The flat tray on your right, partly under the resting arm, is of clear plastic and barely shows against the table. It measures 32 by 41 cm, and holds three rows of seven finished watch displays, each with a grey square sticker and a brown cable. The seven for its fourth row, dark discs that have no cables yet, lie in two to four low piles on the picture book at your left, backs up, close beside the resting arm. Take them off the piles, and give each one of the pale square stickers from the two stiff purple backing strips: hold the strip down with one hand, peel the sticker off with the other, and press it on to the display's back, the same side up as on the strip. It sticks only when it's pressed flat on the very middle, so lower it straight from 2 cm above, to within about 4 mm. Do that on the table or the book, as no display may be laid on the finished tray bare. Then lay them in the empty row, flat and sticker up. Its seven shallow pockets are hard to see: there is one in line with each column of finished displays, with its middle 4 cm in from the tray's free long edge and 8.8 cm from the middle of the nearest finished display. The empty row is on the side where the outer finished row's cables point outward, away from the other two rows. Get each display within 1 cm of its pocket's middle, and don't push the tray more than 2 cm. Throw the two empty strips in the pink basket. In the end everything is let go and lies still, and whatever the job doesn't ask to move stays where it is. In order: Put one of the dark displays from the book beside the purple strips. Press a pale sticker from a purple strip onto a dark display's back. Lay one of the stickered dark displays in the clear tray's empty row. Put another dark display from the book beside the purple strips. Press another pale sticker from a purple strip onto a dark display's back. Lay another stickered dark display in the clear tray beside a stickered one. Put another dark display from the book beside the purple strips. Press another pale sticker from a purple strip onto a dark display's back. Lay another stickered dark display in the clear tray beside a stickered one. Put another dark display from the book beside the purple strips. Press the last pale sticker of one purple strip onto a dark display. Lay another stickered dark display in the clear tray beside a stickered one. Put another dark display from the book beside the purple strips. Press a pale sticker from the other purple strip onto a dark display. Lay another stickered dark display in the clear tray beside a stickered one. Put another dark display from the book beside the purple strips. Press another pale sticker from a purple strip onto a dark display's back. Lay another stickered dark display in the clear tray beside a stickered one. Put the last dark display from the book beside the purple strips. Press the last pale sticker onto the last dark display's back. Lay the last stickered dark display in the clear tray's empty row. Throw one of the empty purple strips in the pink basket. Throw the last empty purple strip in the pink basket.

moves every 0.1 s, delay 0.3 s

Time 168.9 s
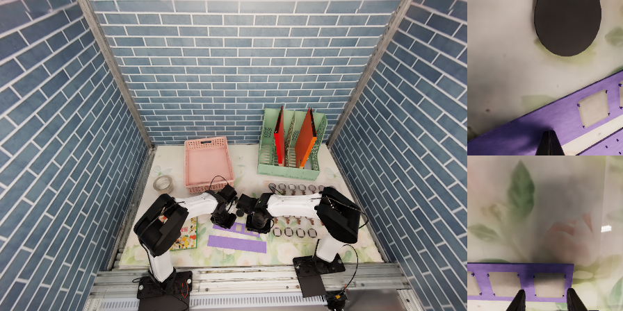C549 R527719329498600502599502484035 L497721335529596495585472456000

L493505495499500503500
L493505495499500503500
L493505495499500503500
L493505495499500503500
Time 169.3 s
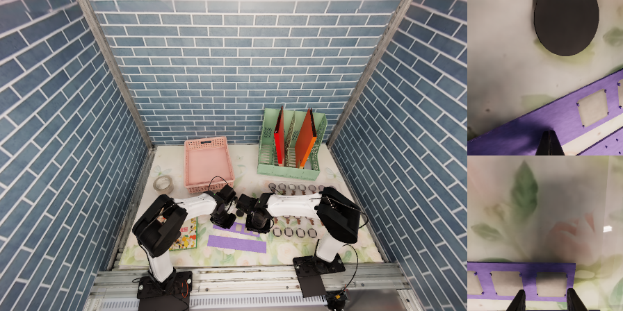C549 R527719329498600502599503484035 L497721335530595496585471455000

L493505495498500503500
L493505495498500504500
R501503499499499498500 L494505495498500504500
R502507498499499497500 L493505495498500504500
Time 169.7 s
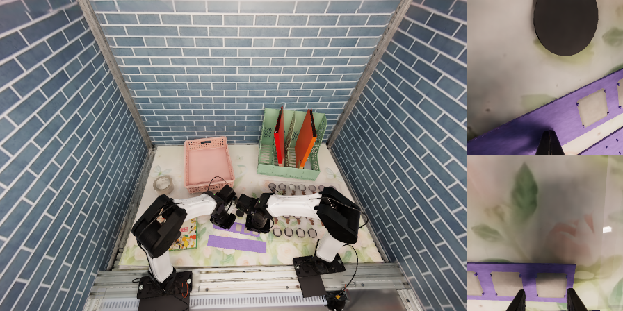C549 R527719329498600502599502484035 L497721335531595496585471455000

R503508498498500497500 L493505496498500504500
R504507498498500497500 L493505496498500504500
R504505499 L494505496498500504500
R504504499499500498500 L493505496498500504500
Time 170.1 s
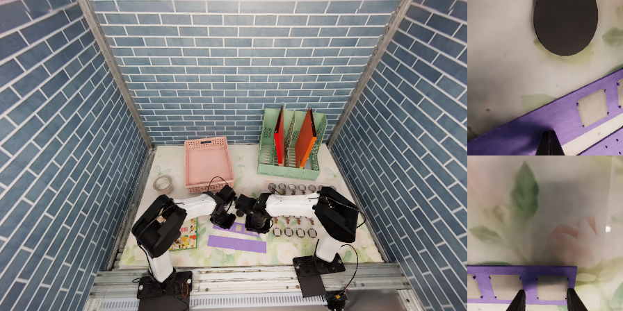C549 R527720329500600502599501485035 L497721335531595497585471455000

R504504499 L494505496498500504500
R504505498499500498500 L494505496498500504500
R504505499 L493505496498500504500
R504505499 L494505496498500504500
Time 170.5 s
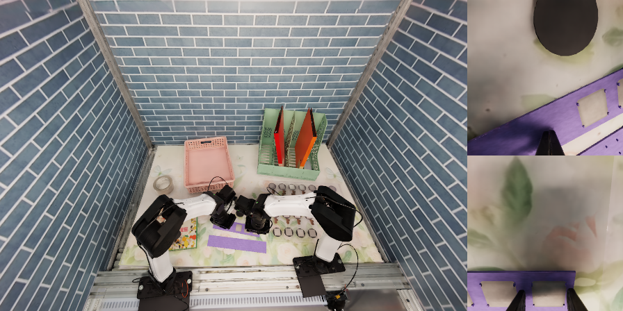C549 R528722328501600501599499485035 L497721335531595497585471455000

R504505498 L494505496498500504500
R504504499 L494505497499500503500
R504504499499500498495 L495504497499500503500
R504504498499500498495 L495504497499500503500
R504504498499500498492 L495504497499500503500
R505504498499500498492 L495504497499500503500
R505504498499500498492 L495504497499500503500
R505504498499500498492 L495504497499500503500
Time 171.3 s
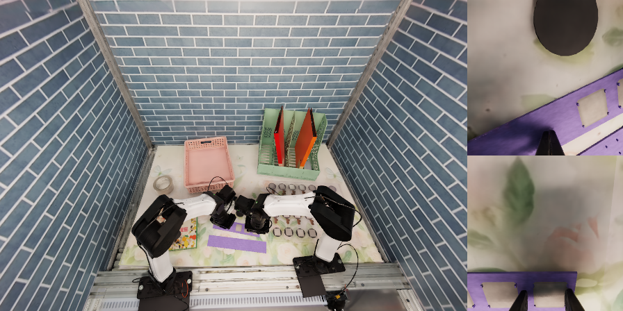C549 R527722329501600501599499485031 L497721335531595497585471455000

R504504498499500498492 L495504497499500503500
R504504498499500498492 L495504497499500503500
R504504498499500498495 L495504497499500503500
R504504498499500498495 L495504497499500503500
